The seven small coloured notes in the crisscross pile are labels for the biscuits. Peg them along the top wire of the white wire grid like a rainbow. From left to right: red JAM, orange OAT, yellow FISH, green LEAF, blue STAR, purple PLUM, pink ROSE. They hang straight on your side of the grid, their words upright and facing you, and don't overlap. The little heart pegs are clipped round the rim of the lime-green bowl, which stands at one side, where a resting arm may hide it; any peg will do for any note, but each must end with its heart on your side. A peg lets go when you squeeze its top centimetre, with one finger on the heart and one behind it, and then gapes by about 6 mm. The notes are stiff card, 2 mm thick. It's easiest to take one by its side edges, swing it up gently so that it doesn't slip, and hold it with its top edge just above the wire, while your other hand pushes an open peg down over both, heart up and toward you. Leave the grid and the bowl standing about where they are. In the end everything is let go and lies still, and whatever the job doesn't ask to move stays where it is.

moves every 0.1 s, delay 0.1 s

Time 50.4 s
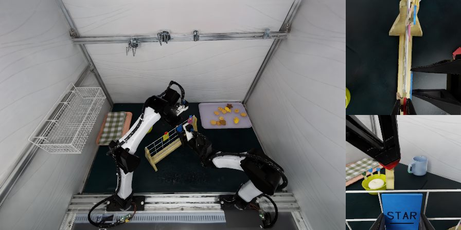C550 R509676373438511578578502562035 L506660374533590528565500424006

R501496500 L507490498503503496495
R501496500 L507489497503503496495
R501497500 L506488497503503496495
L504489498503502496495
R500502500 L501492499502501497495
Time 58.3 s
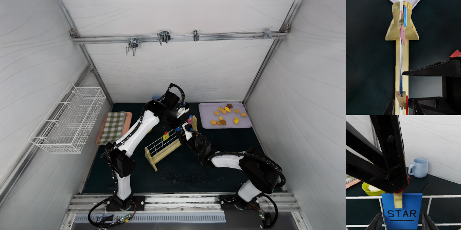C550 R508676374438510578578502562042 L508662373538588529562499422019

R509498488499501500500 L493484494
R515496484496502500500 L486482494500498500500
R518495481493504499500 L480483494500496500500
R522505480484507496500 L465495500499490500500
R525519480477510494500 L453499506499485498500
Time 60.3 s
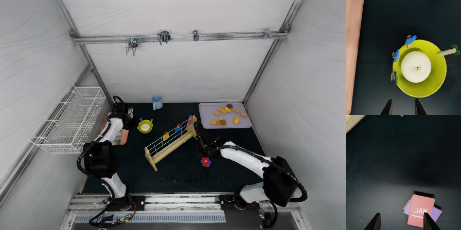C550 R546707348491596526600510500045 L436692396513586549597479512023

R518522475473510492500 L493516509503493500500
R511514481481507494500 L494510506502495501500
R507508485486505496500 L495508504501497502500
R506501488491504497500 L495508501500497502500
R505498491493503498500 L495508500
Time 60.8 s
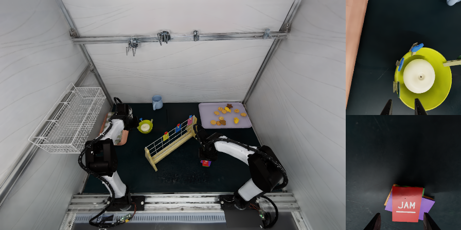C550 R550715342499600503599502489045 L436695399512584552596476517023

R505496491494502498500 L496508500
R505496492495502498500 L496509499
R505496492495501497500 L497508499
R505496492495501497500 L497506499
R505497493496501497500 L499502500
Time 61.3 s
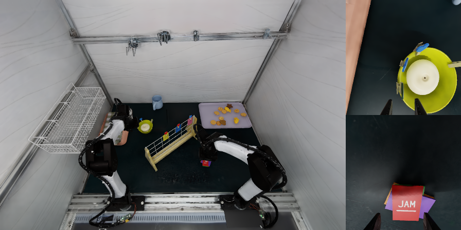C550 R550715342498600501599502488045 L435697399510585552596477519023

R505499493496501498500
R504500495497501498500
R502500497
hold
hold
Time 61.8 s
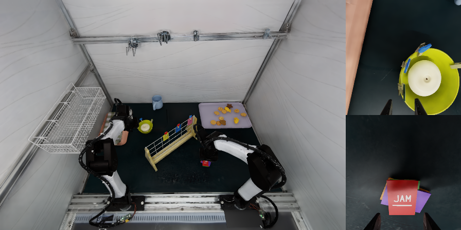C550 R551715341500600497599499487045 L434697399509585552596478519023

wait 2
R500503501 L500502501
R500506501 L500505501500499501500
R500512501501501501505 L500510503500499502505
R501518499501502500505 L499514505499498503505
R501518498 L499514507499498503500
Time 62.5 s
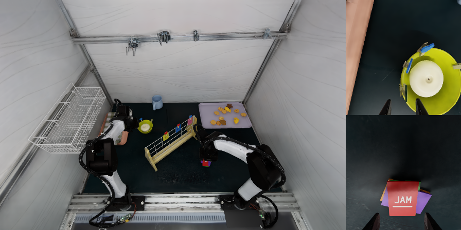C550 R551715341500600498599500486048 L434699399508585552596479520026

R501515499 L500512508
R501510500 L500507507
R501507500 L500503506
R502506498 L500501505
R502505498 L500500504
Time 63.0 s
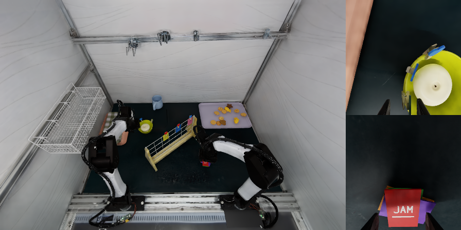C550 R551719341500600498599500485049 L434703400505586551596481522028

R503505498 L500500503
R503505497 L500500502
R503505498 L500500502
R502503499 L500500502
hold
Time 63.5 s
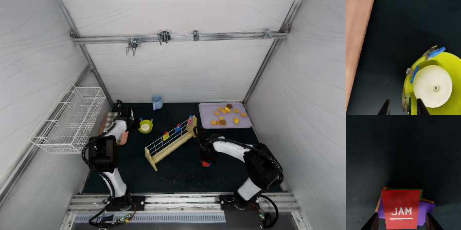C550 R551720340500600498599500485049 L434703401505586551596481522028

L501499502
L501498502
L500498502
L500498501
L499498502
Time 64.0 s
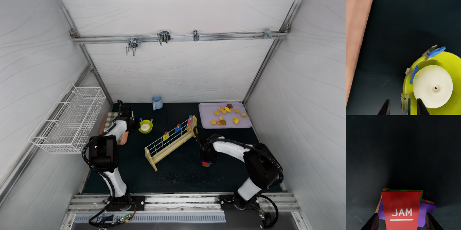C550 R551720340500600498599500485049 L434704401505586551596481522028

L499498501
R500502500 L499498501501500500472
R500503499 L499498501501500500472
R500505500 L500498501501500500489
R500505500 L500498501501500500494
R499504501 L500498500500500500494
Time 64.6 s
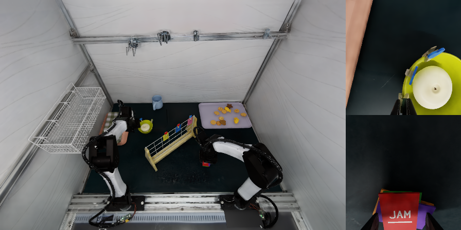C550 R552721340501600498599499485049 L434703401505586552596481522007

R499503501 L500499500500500500494
R499502501501500501476
R500503501501500501476
R501503500500500500486
R501503499500500500491
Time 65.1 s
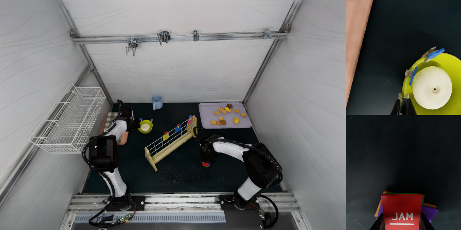C550 R551721340500600498599500485035 L434703401505585552596481522007

R501503499500500500491
R501503499500499500491
R501503499
R501503499
R501503499
R501503499
R501503499
R501503499
R501503499
R501503499
R501503499
R501503499
R501503499
R501500499 L500498500
R500498499 L499496500
R493491499504498501490 L498491499
R486483499508496502490 L498487499
R472474500516493504490 L498482497
R459466502523491507490 L498477496501502500494
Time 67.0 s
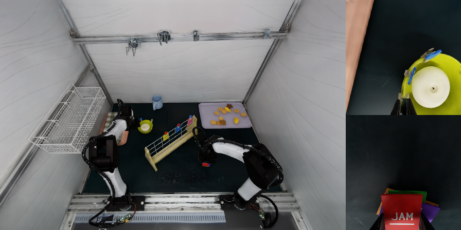C550 R549720340500600501599500487035 L434702401505586551596481522007

R449461504529490510490 L503468487501506501494
R445461507532490511490 L508460479502511502494
R444461509533490512490 L518449467503520504494
R442459511534491513490 L527443458503527505494
R441457513536491514490 L535442450502533506494
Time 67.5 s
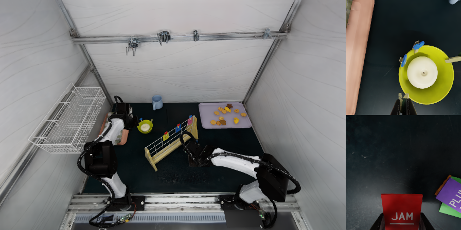C550 R530710338488594532599509510035 L435689396507585552598484513007

R440453513537491515490 L540444445501537507494
R439451513537490516490 L542451440500539508494
R438448514537489516490 L542457437499539508494
R437448513537489515490 L542465434498539508494
R436450511537488514490 L542469433498539508494
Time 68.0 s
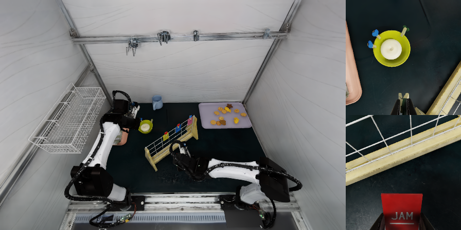C550 R508698339468572562594514532035 L450666377521584551595494470007

R436450509538488514490 L540473433498538508494
R435446508538487516490 L539474434498537508494
R439444508537487516490 L534483441498532506494
R441441507536487517490 L530491448498527505494
R452444508531489516490 L522504460497519504494
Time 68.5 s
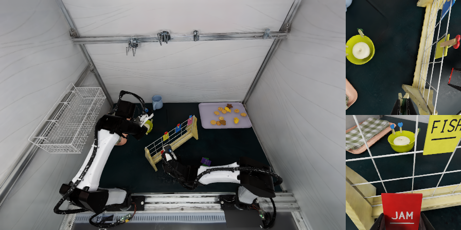C550 R486690341450541576585505553035 L465654355532586540573504432007

R460446509527490516490 L518510471497513503494
R472450507521492514490 L510513482498507502494
R478453506516493514490 L505514488498504501494
R484459503511495512490 L502510493
R487465502507496511490 L501506496
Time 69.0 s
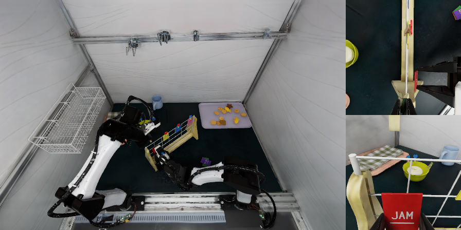C550 R476683343440519578579496562035 L471656346535588533563504422007

R489471500505497509490 L502504498
R490475500504497508490 L502504498
R491476500503497508490 L502504498
R491477500503497508490 L502504498
R492480500503498507490 L501503498
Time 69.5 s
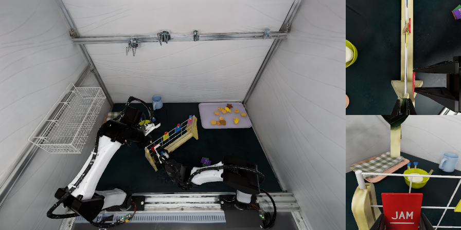C550 R475679344439514578578497562035 L471656346535588533563504422007

R495487500502498504490
R498494500
hold
hold
hold
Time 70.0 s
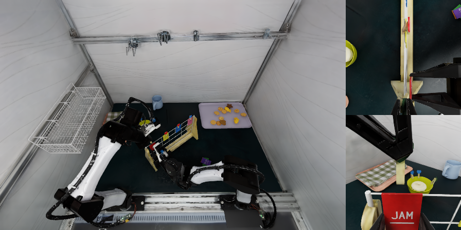C550 R473675344436509577577499564036 L471657346535588533562504422007

hold
R500501501
R499502502
R498502503 L501500499
R496502504
R496503503 L501500499
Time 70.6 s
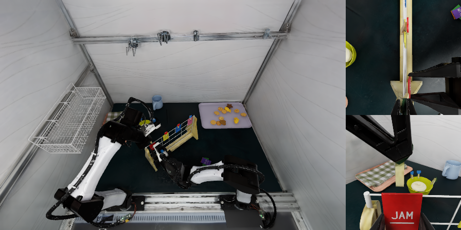C550 R473675344436509577577499564036 L472657345536587533562504422007

R497504502
R499504500
R499503500 L500501499
R499503500 L500503499
R499503500 L500505500
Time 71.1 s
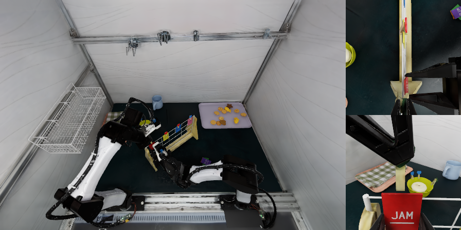C550 R472675345436509577577500564036 L472657345536588532562504421007

R499502500 L500506501
L500507502
L501505502
L501503502
L501500502
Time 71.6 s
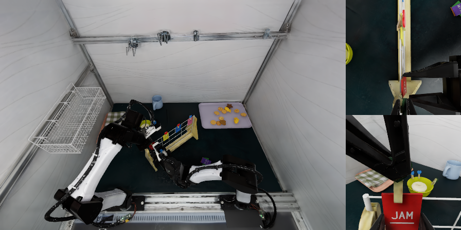C550 R472675345436509577577499564036 L472660344536588532561504421007

L500500502
hold
hold
hold
hold
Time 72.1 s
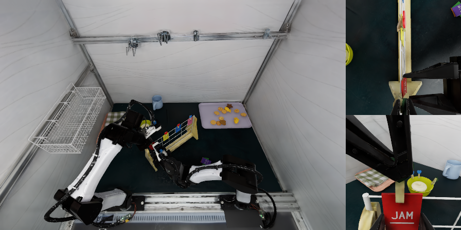C550 R472675345436509577577499564036 L472660345536588532561504421007

L499500502
L498500502
L497500503
R500500501 L497500502
L497500503
R500501500 L498502502
L499503502
R500502500 L499506501
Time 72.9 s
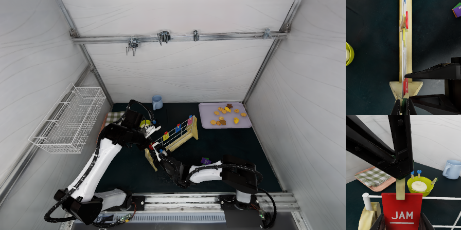C550 R472675345436509577577499564036 L472660345536587533562504422007

L500507501
L500506500
L500503501
hold
hold
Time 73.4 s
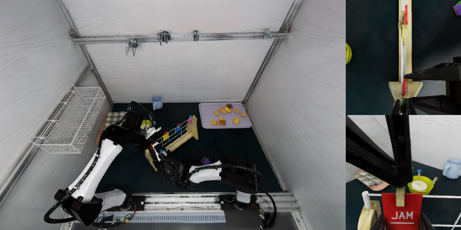C550 R472676345436510577577499564036 L472663345536588532562504422007

hold
hold
L500500501500500500514
L500500501500500500513
L500500501500500500511
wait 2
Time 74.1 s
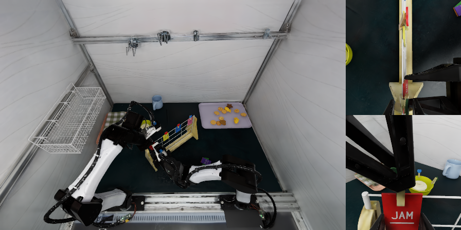C550 R472676345436510577577499564036 L472662345536587533562504422019

hold
R500500500500500501514
R501500500500500501506
hold
R501502500
R501504500
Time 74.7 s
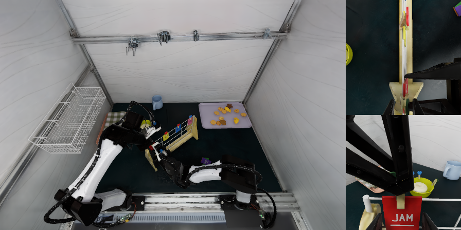C550 R471675345436508577577500564041 L472662345536587533562504422019

R501504500
R501504500
R502503498 L499498498
R503502497 L498496497
R508501492 L495489495
R512498488499500499500 L493481493
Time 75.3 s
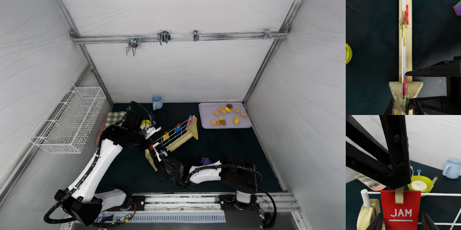C550 R472677345436509577577499564041 L471663345535588532562504422019

R523499487496499496500 L489475494
R531494486494498494500 L486476495500499500500
R543498490488496489500 L480490507498495499500
R550510494484494482500 L477502518497492497500
R556524497479492476500 L473517536496488495500
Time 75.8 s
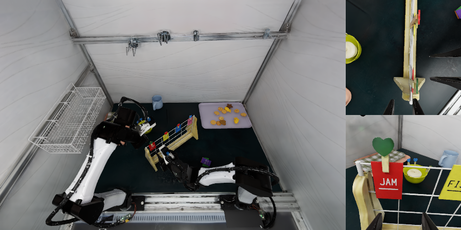C550 R483678341436520574575496566041 L465655346535587535566503425019

R561537498477492470500 L472526548497487494500
R563546493474490467500 L472532558498485492500
R564549488473488466500 L472534563499485492500
R566549486473487465500 L473531566501484491500
R566543485473486466500 L473530567502483491500
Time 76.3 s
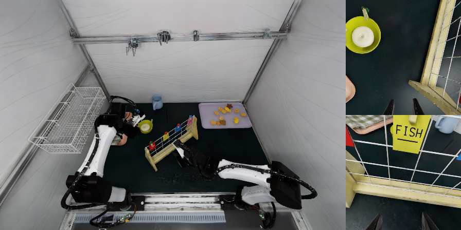C550 R507688344444557560569492572041 L451668365533588535581493442019

R564536484474485468504 L472530567501482491505
R563529484474485470500 L470530568501481491505
R563527482474484470500 L470526569502480492500
R564528482474484470500 L470522570504480492500
R561531481474484470500 L476521561504482493500
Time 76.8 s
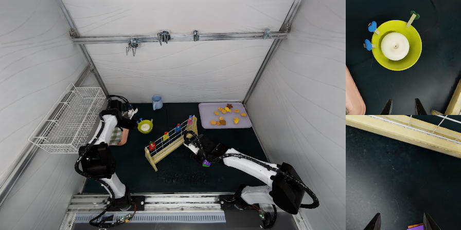C550 R532701345468589534559491580045 L438685389532587538591483464023

R559531480474484471500 L481522553503483493500
R545526481477485475500 L489521537503487494500
R534522483480487479500 L495518528503490496500
R521514487486490485500 L499511518503493497500
R513508489491492490500 L501509512502495498500
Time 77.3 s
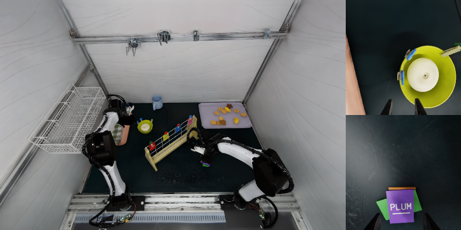C550 R550715343495600504548499588045 L432695404530585544595477479023

R508500492495495494500 L502509507501496498500
R506496494497496496500 L502509504
R506495494497497496500 L502508502
R505495494497498496500 L503507502
R505495494497498497500 L503506501
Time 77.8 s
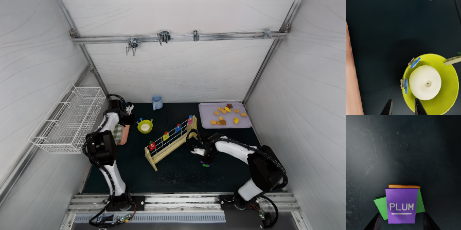C550 R551717342499600501544500590045 L432696406529583547596476482023

R505495495497499497500 L503507501
R504496495497499497500 L502506500
R504497495497499498500 L501505500
R503499496 L501502500
R502500497
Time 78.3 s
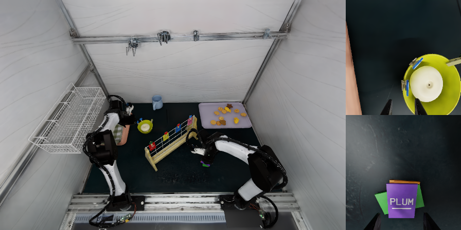C550 R552715341501600499543501590045 L432697407529584546596475484023

hold
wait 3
R499503501 L501501502
R499506501501502500500 L502504503500501500500
R500511501501502500505 L504509506
R501516500500503500505 L505512508500502500500
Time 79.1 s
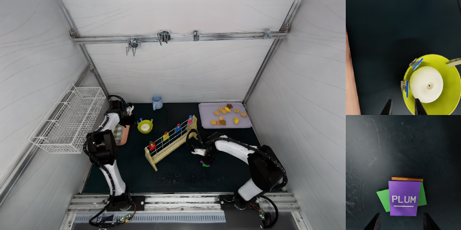C550 R552716341502600498542501591047 L432699407530584546595475484023

R502516500500503500500 L505512509
R501514500500503500500 L505509509
R500508500501503500500 L503503508
R500506499 L502500506
R501505499 L500498505
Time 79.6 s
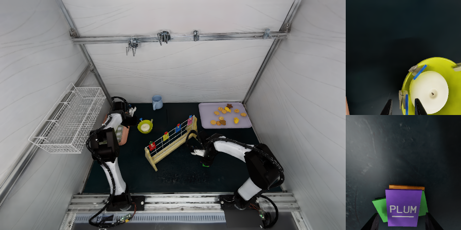C550 R552719341502600498543501590049 L434704409531584544595475482023

R503505498 L499498504
R503505498 L500498503
R503505497 L499498502
R502503498 L500498502
L499498502
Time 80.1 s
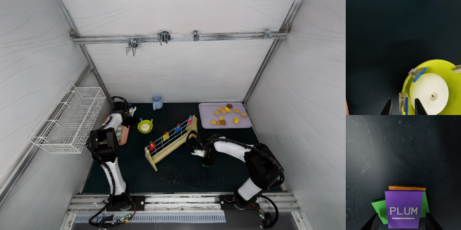C550 R553720340502600498544501590049 L434704409531584545595475482023

L499498502
L499498502
L499498502
L500498502
L500497502
L499498501
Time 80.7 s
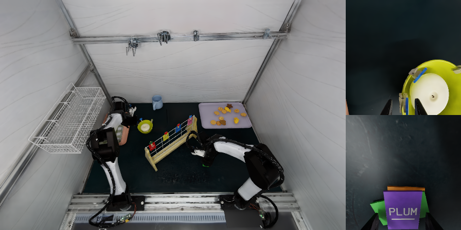C550 R553720341502600498545501589049 L434704409531584545595475482023

L500499501
hold
hold
R500502500 L500500500500500499476
R500504500 L500500500500500499476
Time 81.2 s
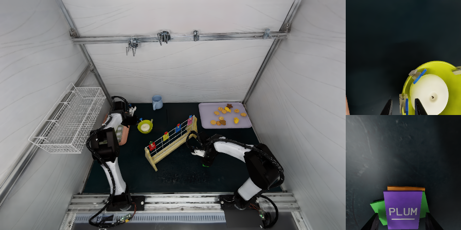C550 R553720340502600498545501589049 L434703410530584546595475482016

R500506500 L500500500500500500492
R500507500 L500500500500500500494
R499505501 L500500500500501500494
R499503502 L500500500500500499494
R499502502500500501476
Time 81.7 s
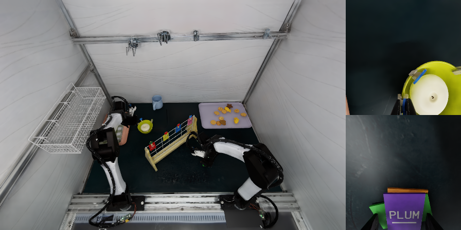C550 R553722340502600498545501589049 L434703410530584546595475482006

R499503502500500501476
R498503501500499501487
R498503500500499501491
R498503500500499501491 L500498499
R499503500500500501491 L500497500
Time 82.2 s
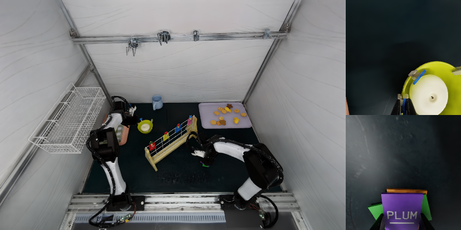C550 R553722340502600498545501589035 L435703410531583546595475482006

R499500500 L499492500
R498498500 L498487500
R495491503502500504490 L499482499499501500494
R492484507505501506490 L500480497
R486475514510503513490 L510475492499504501494
